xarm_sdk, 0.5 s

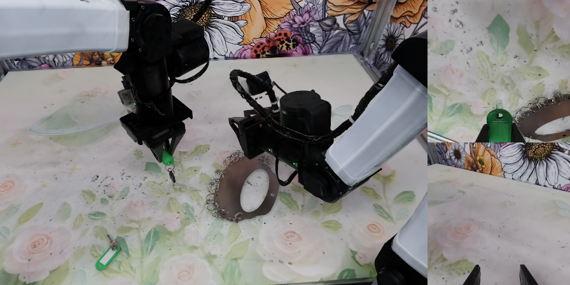R 342 -115 98, 84 47 -26, 49 -87 0, 35. L 251 37 107, -1 0 -100, 58 -81 -1, 20. Camera -137 -39 512, 71 -3 -71, -6 -100 -2
right.set_servo_cartesian([341.7, -115.2, 97.5, 179.1, -74.9, 30.4])
right.set_gripper_position(323)
left.set_servo_cartesian([251.4, 37.3, 106.9, -179.6, 0.2, 35.5])
left.set_gripper_position(183)

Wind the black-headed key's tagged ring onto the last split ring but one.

right.set_servo_cartesian([303.8, -53.1, 96.5, 179.8, -76.2, 39.7])
right.set_gripper_position(265)
left.set_servo_cartesian([300.8, 87.3, 101.3, -179.0, 0.1, 51.8])
left.set_gripper_position(139)
